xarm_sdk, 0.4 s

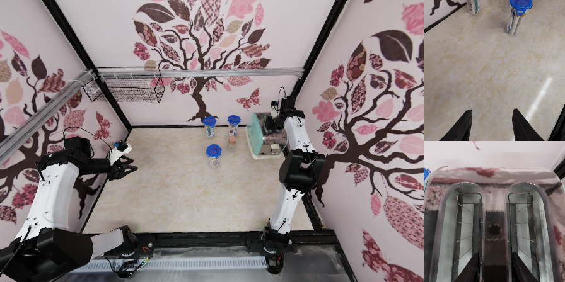R 543 -399 213, 62 2 -78, 4 -100 0, 36. L 269 288 252, 44 -57 -70, -78 -62 1, 47. Camera -58 -58 796, 64 0 -77, -2 -100 -1
right.set_servo_cartesian([542.6, -398.8, 212.5, 179.9, -38.5, 2.1])
right.set_gripper_position(333)
left.set_servo_cartesian([269.0, 287.6, 252.3, 179.0, -45.6, -51.0])
left.set_gripper_position(433)

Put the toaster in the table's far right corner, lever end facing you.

right.set_servo_cartesian([548.9, -409.0, 181.6, 177.6, -36.8, 0.1])
right.set_gripper_position(0)
left.set_servo_cartesian([269.1, 287.5, 252.4, 178.9, -45.8, -51.0])
left.set_gripper_position(431)
